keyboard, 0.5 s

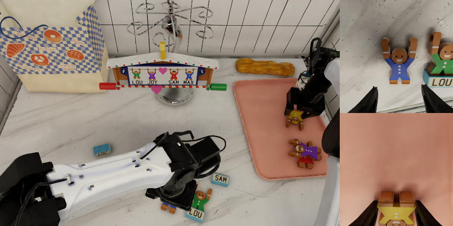R 432 698 467, -1 100 0, 96 1 -27, 54. L 8 656 176, -2 100 -1, 94 1 -34, 62. Camera 714, 1 83 56, 100 -1 0

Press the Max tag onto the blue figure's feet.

R> r2 x39 L> x1
